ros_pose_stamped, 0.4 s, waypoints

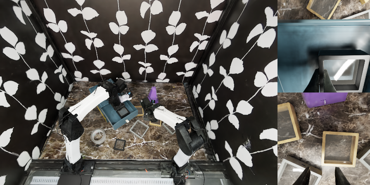R 314 -155 80, 33 -7 -94, -18 -98 1, 43. L 326 66 182, 8 -12 -99, -79 -61 2, 7. Camera -124 -57 904, 64 -1 -77, 1 -100 2
right_pose: {position: {x: 0.3144, y: -0.1553, z: 0.0797}, orientation: {x: 0.981, y: -0.087, z: 0.171, w: 0.021}}
right_gripper: {position: 0.0434}
left_pose: {position: {x: 0.3257, y: 0.0660, z: 0.1821}, orientation: {x: 0.896, y: -0.439, z: 0.061, w: 0.038}}
left_gripper: {position: 0.0073}

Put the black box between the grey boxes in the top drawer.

right_pose: {position: {x: 0.3129, y: -0.1557, z: 0.0789}, orientation: {x: 0.982, y: -0.087, z: 0.166, w: 0.021}}
right_gripper: {position: 0.0439}
left_pose: {position: {x: 0.3268, y: 0.0620, z: 0.1815}, orientation: {x: 0.893, y: -0.443, z: 0.068, w: 0.039}}
left_gripper: {position: 0.0000}
